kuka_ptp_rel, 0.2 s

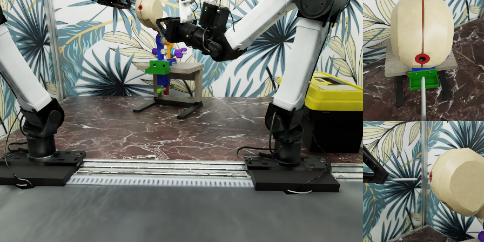R joints 49 78 40 55 -2 -1, 282 21 350, 61 74 28, 77 -64 1, 31. L joints -30 65 85 -47 -2 -1, 294 140 402, 78 -42 -46, -48 -88 0, 29. Camera -658 -73 354, 95 4 -32, 4 -100 0

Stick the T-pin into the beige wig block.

R: GRIP(29.8)
L: PTP_REL {A1 0.33, A2 0.94, A3 0.65, A4 0.35, A5 0.28, A6 0.14}
L: GRIP(0.0)
